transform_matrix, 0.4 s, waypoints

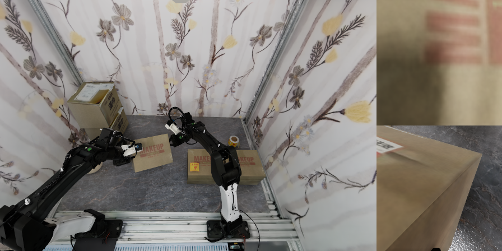R 393 3 156, 3 74 -68, 68 -51 -53, 0. L 301 198 196, 50 -22 -83, -85 -29 -44, 64. Camera -111 -86 883, 67 -2 -75, 0 -100 3
right matrix: 0.733 0.680 0.026 0.393 0.446 -0.508 0.737 0.003 0.514 -0.529 -0.676 0.156; gripper: 0.000
left matrix: 0.140 -0.852 0.505 0.301 -0.932 -0.285 -0.223 0.198 0.334 -0.439 -0.834 0.196; gripper: 0.064

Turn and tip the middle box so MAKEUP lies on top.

right matrix: 0.865 0.502 0.000 0.349 0.345 -0.595 0.726 0.021 0.364 -0.628 -0.688 0.174
left matrix: 0.022 -0.960 0.279 0.308 -0.870 -0.156 -0.468 0.170 0.493 -0.232 -0.838 0.203; gripper: 0.065
